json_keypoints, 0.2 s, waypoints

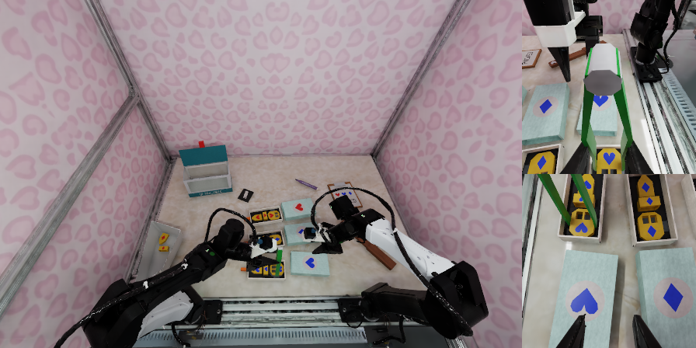R 189 -131 108, -3 57 -82, 100 4 0, 40. L 137 19 153, -3 -93 -38, -100 3 0, 32. Camera -112 66 893, 64 0 -77, -1 -100 0
{"right": {"points": [192.5, -198.7, 206.9, 159.2, -132.1, 108.0, 219.4, -129.6, 107.8]}, "left": {"points": [140.6, 130.2, 198.1, 110.9, 20.1, 152.7, 162.7, 18.3, 152.8]}}

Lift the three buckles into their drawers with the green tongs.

{"right": {"points": [192.5, -198.6, 206.9, 159.4, -131.9, 108.2, 219.1, -129.4, 108.0]}, "left": {"points": [139.9, 130.7, 203.8, 115.2, 20.7, 157.6, 157.0, 19.3, 157.5]}}
